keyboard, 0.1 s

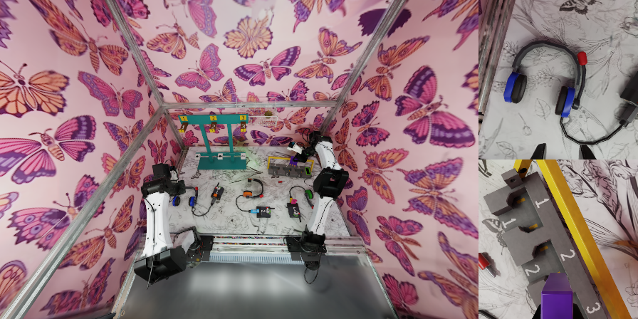R 363 721 580, -36 90 26, 55 -1 83, 17. L -337 655 329, -10 91 41, 97 0 25, 23. Camera 872, -2 78 63, 100 2 0

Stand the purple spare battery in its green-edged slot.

R> d7 r4 s2 e4 l1 x15
